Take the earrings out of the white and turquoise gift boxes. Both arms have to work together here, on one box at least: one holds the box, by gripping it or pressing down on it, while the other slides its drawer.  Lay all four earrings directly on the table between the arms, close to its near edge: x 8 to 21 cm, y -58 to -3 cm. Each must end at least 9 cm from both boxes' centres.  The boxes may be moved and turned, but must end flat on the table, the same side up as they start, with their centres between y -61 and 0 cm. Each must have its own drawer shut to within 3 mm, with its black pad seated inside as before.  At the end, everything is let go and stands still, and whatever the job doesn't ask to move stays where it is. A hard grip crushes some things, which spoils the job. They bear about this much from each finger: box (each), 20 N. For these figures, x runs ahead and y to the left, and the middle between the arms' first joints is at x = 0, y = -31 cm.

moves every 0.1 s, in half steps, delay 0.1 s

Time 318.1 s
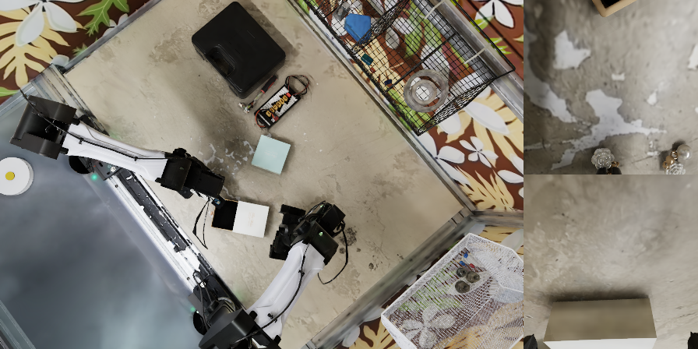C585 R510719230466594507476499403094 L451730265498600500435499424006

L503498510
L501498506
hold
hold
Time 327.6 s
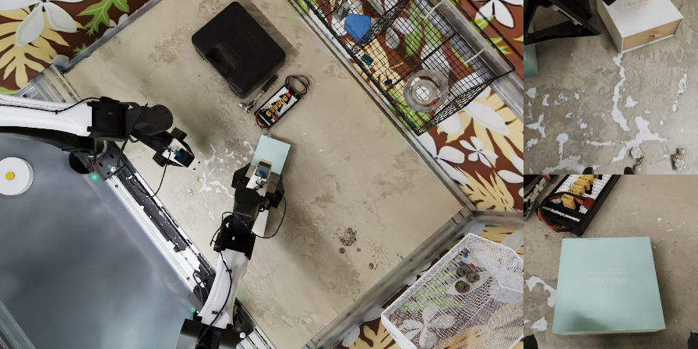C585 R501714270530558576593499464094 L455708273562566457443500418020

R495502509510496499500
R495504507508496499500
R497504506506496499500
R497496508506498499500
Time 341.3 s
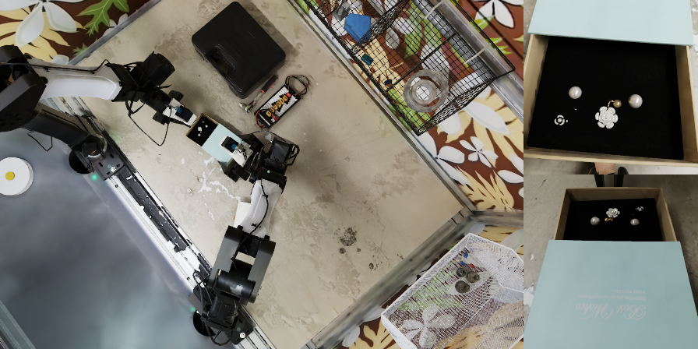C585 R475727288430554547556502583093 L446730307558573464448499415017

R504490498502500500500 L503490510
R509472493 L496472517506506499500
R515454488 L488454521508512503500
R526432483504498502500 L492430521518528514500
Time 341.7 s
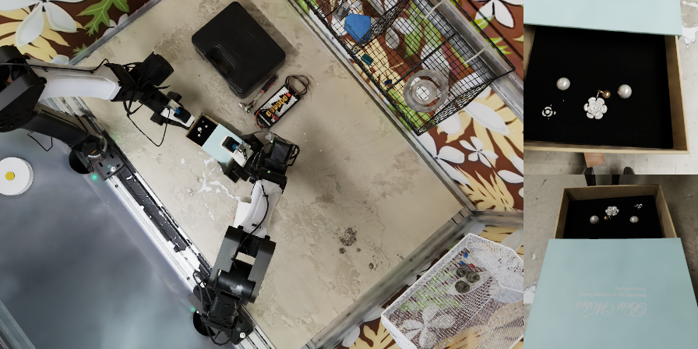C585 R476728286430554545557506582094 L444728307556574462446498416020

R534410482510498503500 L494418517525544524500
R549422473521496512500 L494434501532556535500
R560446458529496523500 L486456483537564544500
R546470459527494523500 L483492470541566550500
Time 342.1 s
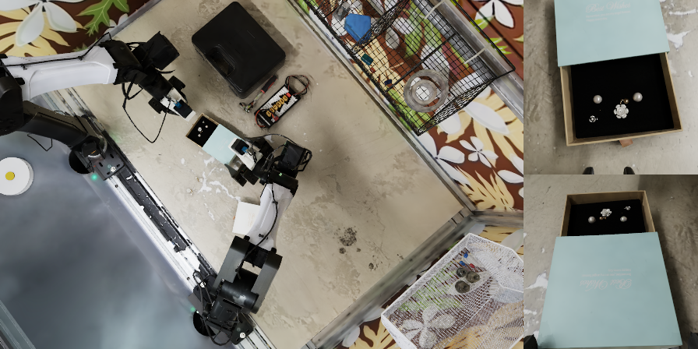C585 R483721284429552548559505581094 L448715310545582464430507429020

R525484467522492522500 L485512469545566550500
R496494480516490516500 L494518477551564543500
R481494490511490511500 L505516485556564534500
R485488495509494507500 L513512493561562524500
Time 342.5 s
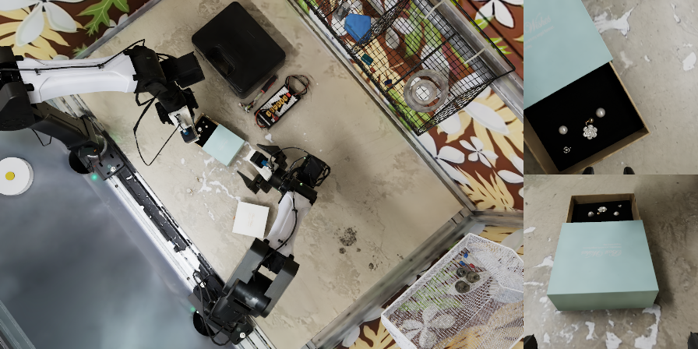C585 R490720279426542552559503581094 L449715302514595473408502460020

R488486497507496505500 L518508498564562517500
R490488497507496505500 L520506502560556512500
R490490497504496504500 L525504507557552508500
R490492497504496504500 L522502514543534504500
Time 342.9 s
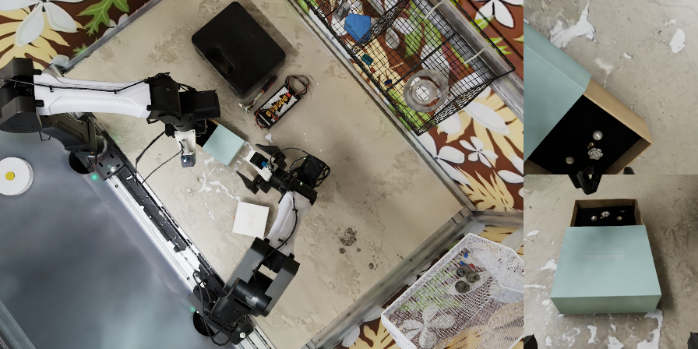C585 R489719279424539552557502582094 L452716297501600500400501498020

R492494497 L516500518530522501500
R494496499 L514498519518508500500
R496498498 L514498519512504499500
L513500513508500499500
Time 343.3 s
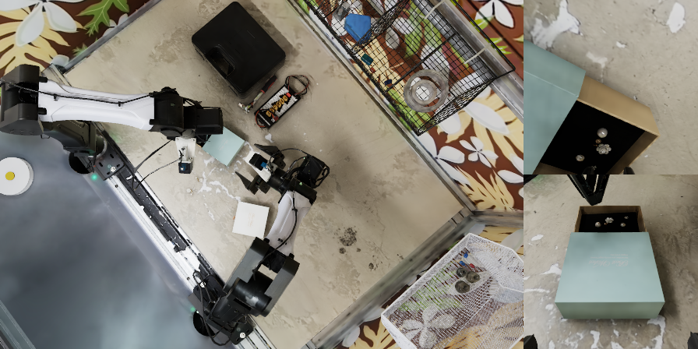C585 R489718279423538552557501582094 L452717298500599510400500508020

L513500511506500499500
L515500508506500497500
L511500507
L508498503
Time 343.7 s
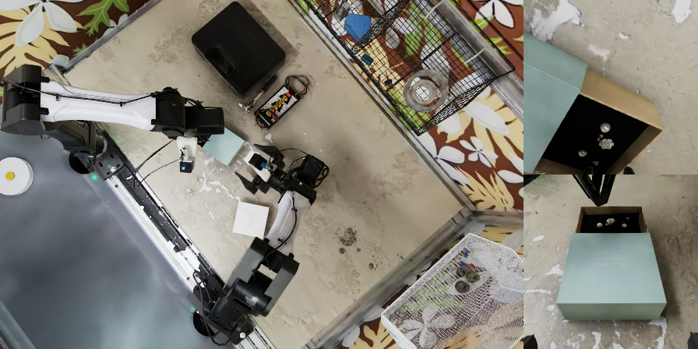C585 R488718279423538552556501583094 L453717299500599513400499508020

L508498501
L506500501
hold
hold
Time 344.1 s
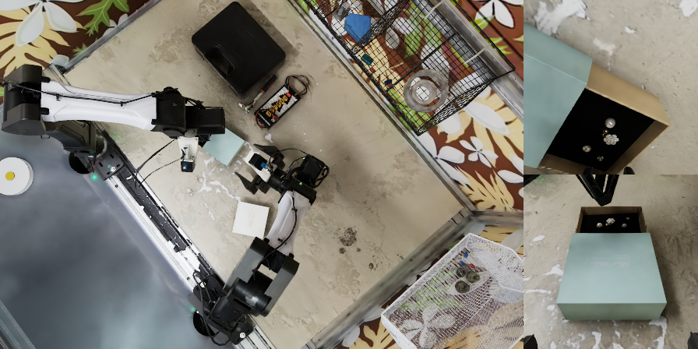C585 R488718279423538552556501583094 L454716299501599514400500508020

hold
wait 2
L498506498500494502500
L498508498500488502500
L498526498500474502500
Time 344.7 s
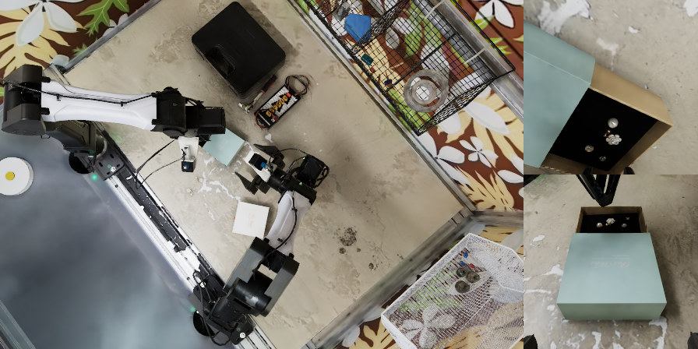C585 R488718279423538552556501583094 L454717299501599514400500508020

L498538500500460500500
L498548502500466500500
L494554503500474500500
L494540503500484500500
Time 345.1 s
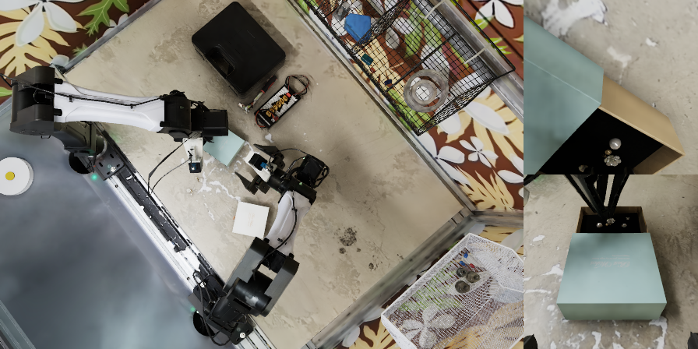C585 R488718279423538552556501583094 L454722299499599514400499495020

L498526502500490498500
L500512502500494498500
L498506502
L494506501
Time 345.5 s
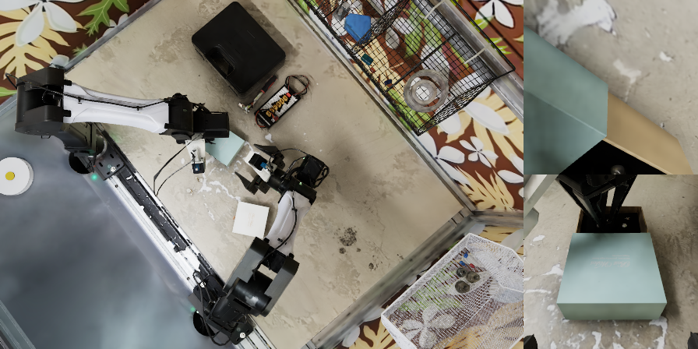C585 R488718279423538552556502583094 L454725299500599513400501492020

L492506501
L492506501
L492506501
L492506501
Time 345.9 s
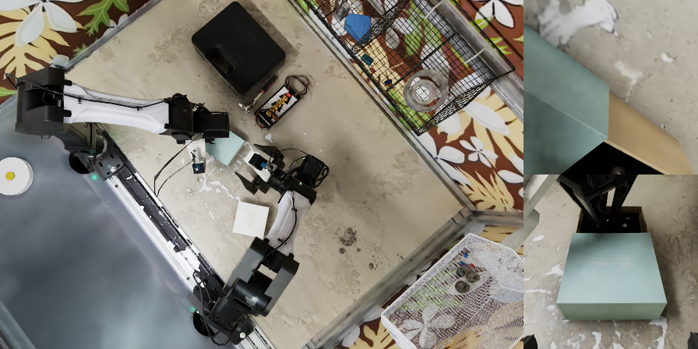C585 R488718279423538552556502583094 L454726299499599513400500490020

L496502502
hold
hold
hold
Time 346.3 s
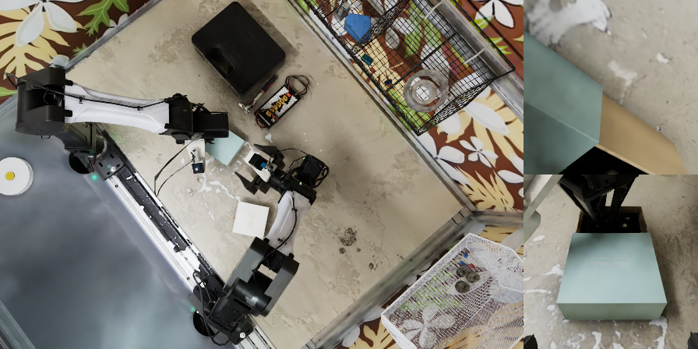C585 R488718279423538552556502583094 L453726299498599513401500490020

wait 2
L500500500500500500495
L500500500500500500495
L500500500500500500494
L500502500500500500494
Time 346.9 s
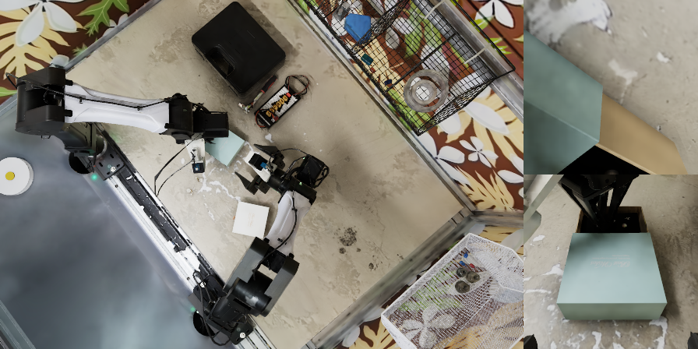C585 R488718279423538552556502583094 L453726299498599513401500490014

L500498498500500500495
L500496498500500500495
L500476496500500500495
L501458494500500500495
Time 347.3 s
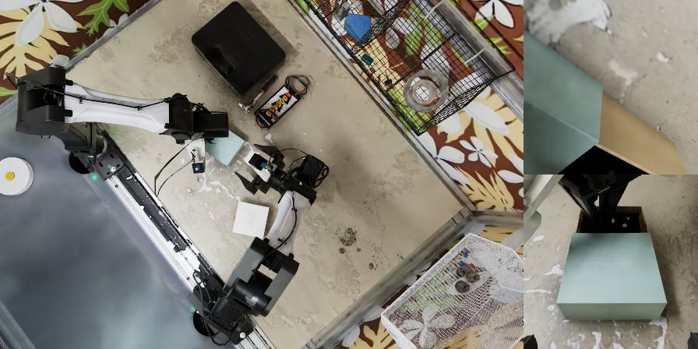C585 R488718279423538552556502583094 L453726299498599513401499489008

L497432486498498498495
L492410479498498496495
L455416458491492495507
L425432437485486495500
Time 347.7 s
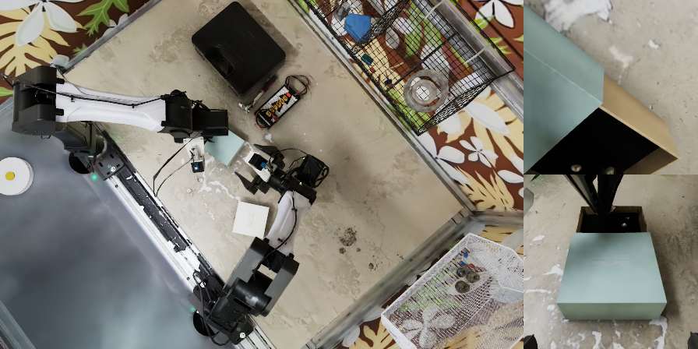C585 R488718279423538552556502583094 L453718298499599513401500487008

L404482426480482498500
L398524426478480500500
L428558445482482500500
L466570459485486495500
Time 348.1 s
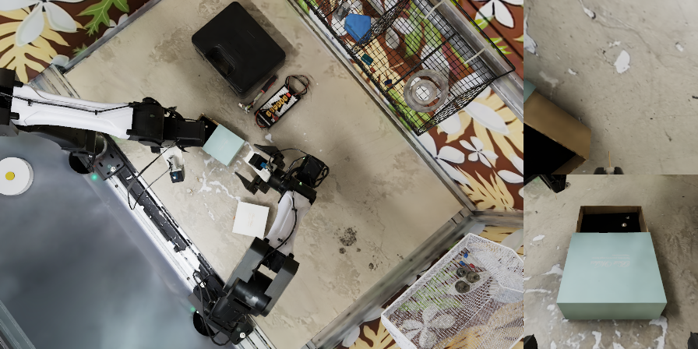C585 R488718279423538552556502583094 L435719289495600506402496480008

L503558474491490489500
L520546482493496487500
L523532486495498486500
L519522486495500488500
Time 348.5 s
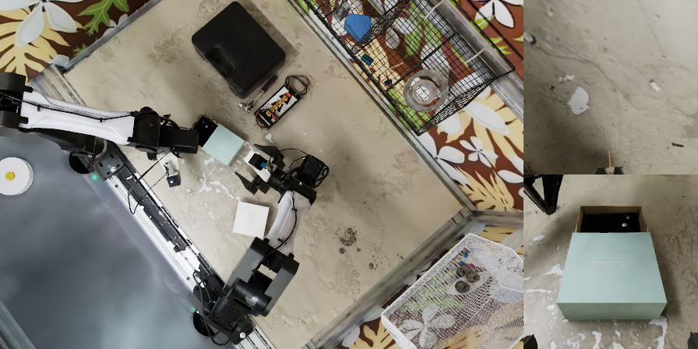C585 R488718279423538552556502583094 L434727287496600504403497476008

L515512488495500492500
L513506489495502494500
L509502489496502496500
L505500489
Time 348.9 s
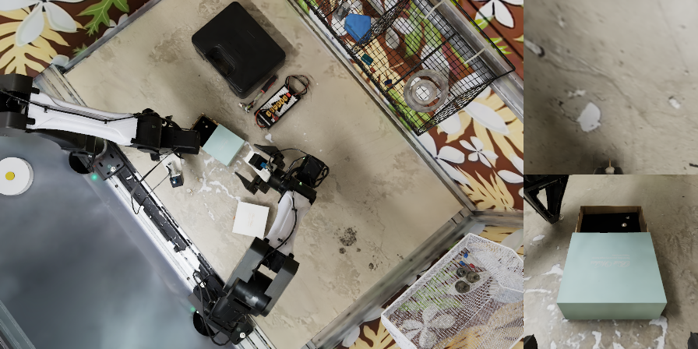C585 R488718279423538552556502583094 L435730287498600503403499475008

L505498489
L503498490
L503498490
L501498492
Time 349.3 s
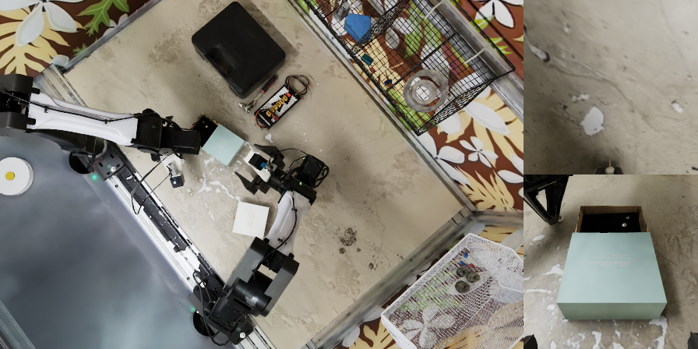C585 R488718279423538552556502583094 L436730286499600502403500476008

L502498496
hold
hold
hold
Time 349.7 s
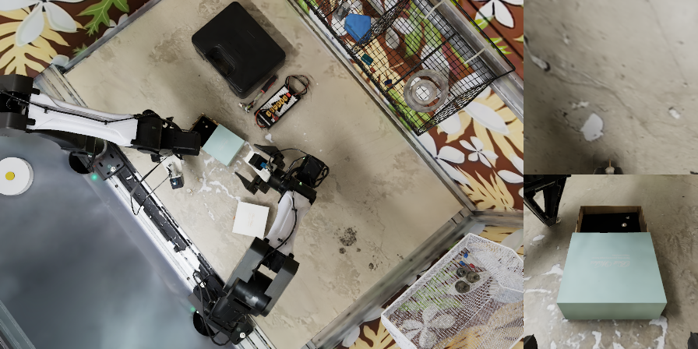C585 R488718279423538552556502583094 L436730286499600501403500476008

L500498500500500498514
L500498500500500498513
L500494500500500500508
L500488502
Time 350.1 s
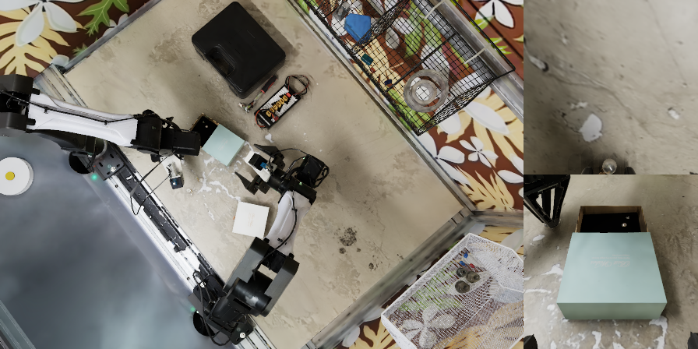C585 R488718279423538552556502583094 L436730286499600501403500476021

L505468506500496498500
L509446509502494498500
L533426529501478494500
L551420549503462494500
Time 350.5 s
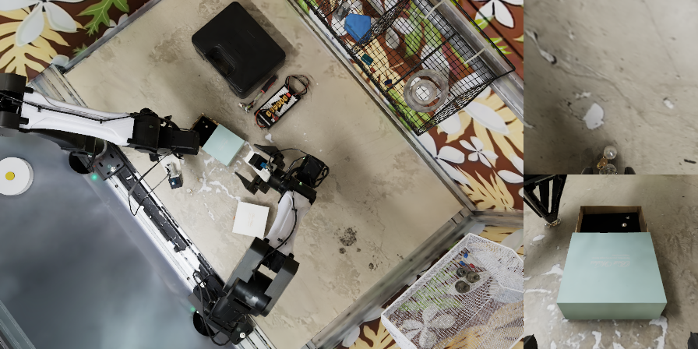C585 R488718279423538552556502583094 L438724286502600501403502474021

L568440577505442493500
L576464591508430495500
L567492587508432499500
L558504578508440501500
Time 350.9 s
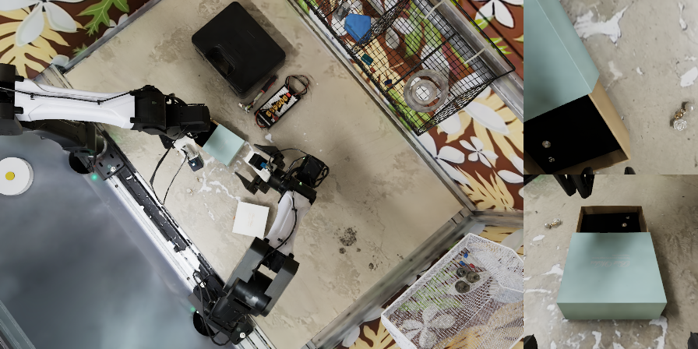C585 R488718279423538552556502583094 L450716296508600503414508450021

L538502552508458499500
L524500534508474499500
L510500521506486501500
L508500517506492501500
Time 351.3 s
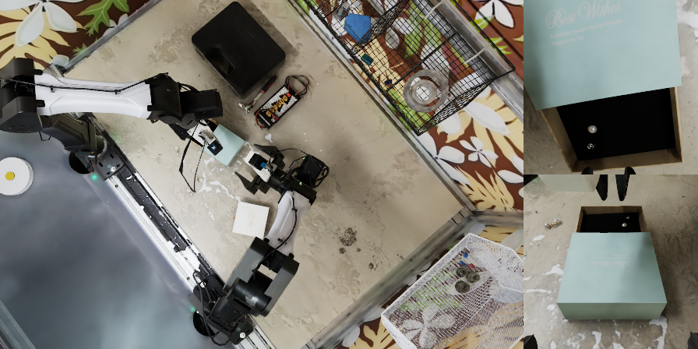C585 R488718279423538552556502583094 L455717303507600506426509434021

L508500515506494501500
L506500515506496501500
L506500515506496501500
L505500514
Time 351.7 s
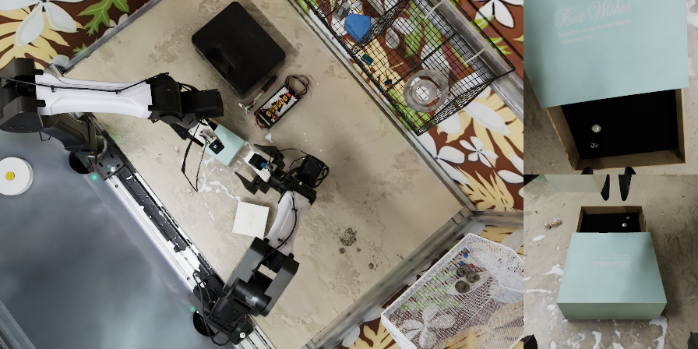C585 R488718279423538552556502583094 L456716304507599507427510432021

L503500510
L501500506
hold
hold
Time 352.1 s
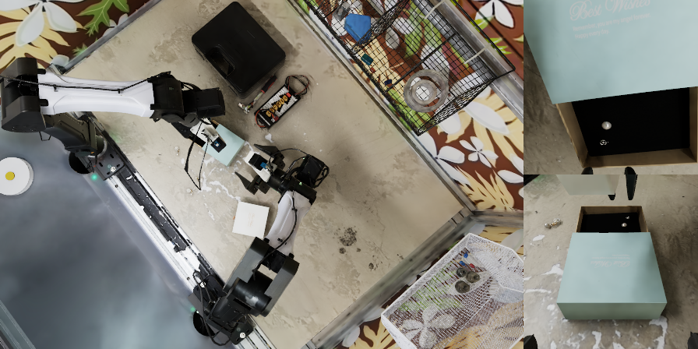C585 R488718279423538552556502583094 L456716305507599509428511432021

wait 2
L500504498502504504500
L502510498505508506500
L504528496511518511500
L505544493518528516500
L506550495515526512500
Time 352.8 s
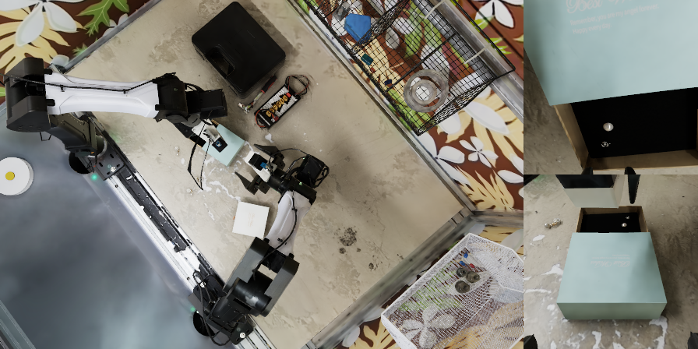C585 R488718279423538552556502583094 L456720305501599513425509435021

L508548501511520507500
L509530505506512499500
L502522504504508498500
L498516500502506500500
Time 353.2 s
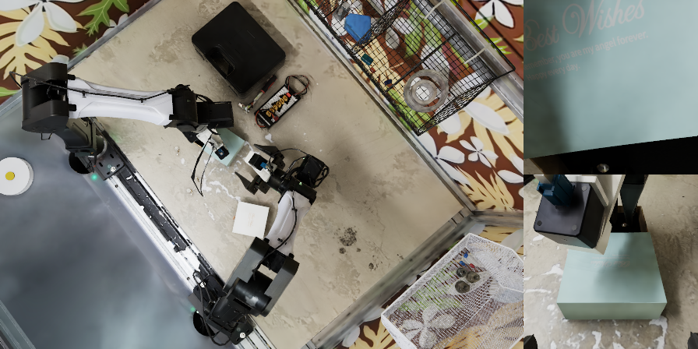C585 R488718279423538552556502583094 L458725305500599516420510440021

L494512499
L494510499
L494510499
L492510499
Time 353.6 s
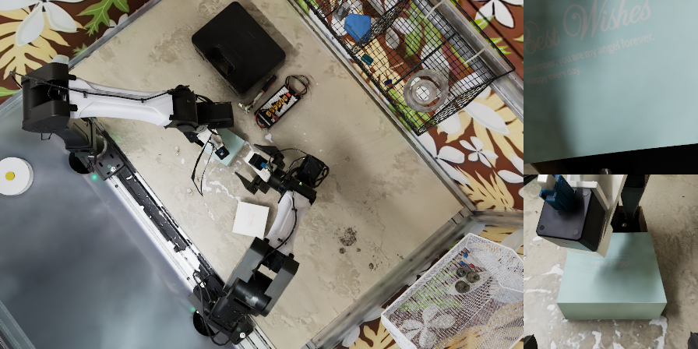C585 R488718279423538552556501583094 L458725305500599517420510441021

L494510499
L496506498
hold
hold
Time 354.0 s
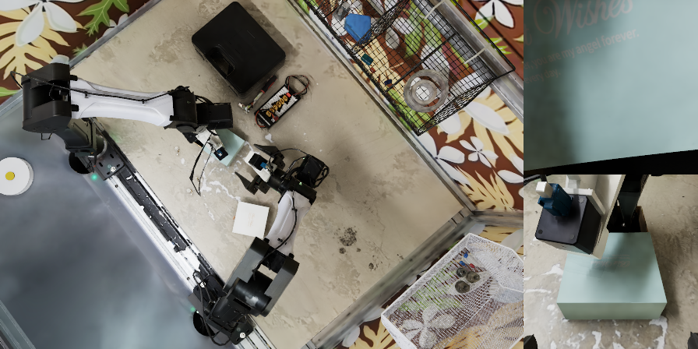C585 R488718279423538552556501583094 L457727305500599517419510442021

L500502498500500500495
L498502498500500500495
L498502498500500500494
L500502498500500500494
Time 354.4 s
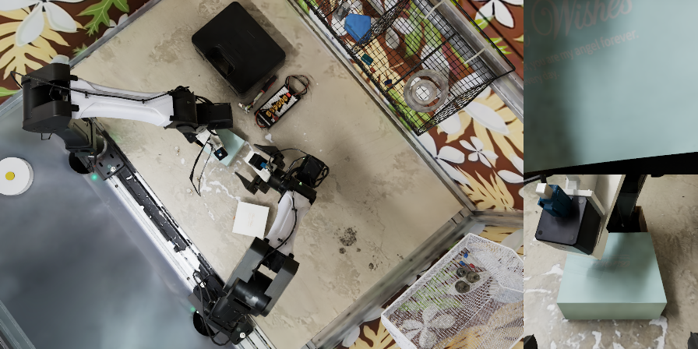C585 R488718279423538552556501583094 L457727305500599517419510442016

L500496500500500500494
L500492500500500500495
L500470496500500500495
L501446492500500498495
